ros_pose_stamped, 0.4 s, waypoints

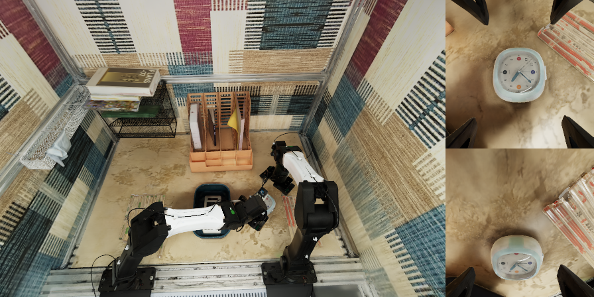R 318 -297 94, -4 3 -100, -71 -70 0, 91. L 221 -196 90, 45 -46 -77, -72 -70 -1, 90. Camera -112 -59 915, 63 -1 -77, -3 -100 -1
right_pose: {position: {x: 0.3182, y: -0.2972, z: 0.0938}, orientation: {x: -0.921, y: 0.388, z: 0.023, w: 0.008}}
right_gripper: {position: 0.0910}
left_pose: {position: {x: 0.2207, y: -0.1961, z: 0.0899}, orientation: {x: 0.865, y: -0.366, z: 0.317, w: 0.130}}
left_gripper: {position: 0.0904}

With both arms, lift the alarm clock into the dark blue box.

right_pose: {position: {x: 0.3136, y: -0.2869, z: 0.0238}, orientation: {x: -0.920, y: 0.381, z: 0.087, w: 0.033}}
right_gripper: {position: 0.0916}
left_pose: {position: {x: 0.2366, y: -0.2094, z: 0.0230}, orientation: {x: 0.868, y: -0.362, z: 0.316, w: 0.128}}
left_gripper: {position: 0.0916}
